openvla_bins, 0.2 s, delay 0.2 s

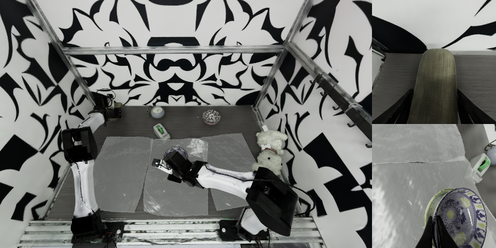R -73 214 753, -43 14 89, 29 -92 28, 5. L -477 -81 1038, -11 -15 98, 99 1 11, 67. Camera 800, 0 -63 -78

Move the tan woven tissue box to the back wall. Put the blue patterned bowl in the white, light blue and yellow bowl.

128 129 128 128 127 128 0 128 129 128 127 128 128 75
